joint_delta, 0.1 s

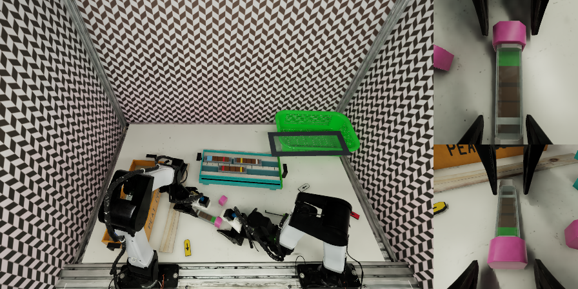R joints 62 111 22 63 -2 -2, 174 48 21, 37 81 -45, 91 -42 0, 54. L joints -13 101 53 -47 36 102, 227 150 35, -23 -54 -81, -91 41 -2, 41. Camera -129 80 883, 63 -1 -77, -1 -100 1

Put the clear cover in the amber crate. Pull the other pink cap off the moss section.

R500511525491501500501 L505513499485523523501
